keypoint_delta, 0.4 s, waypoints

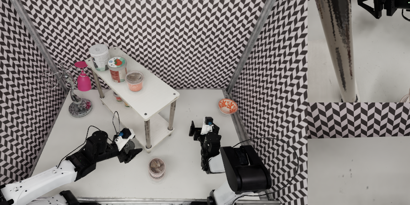R 247 756 485, 3 18 98, 100 0 -3, 90. L -84 695 342, 81 38 46, 49 0 -87, 69. Camera 883, -1 77 64, 100 1 0

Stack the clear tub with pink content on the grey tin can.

R500500500 L418530628488497542470495519
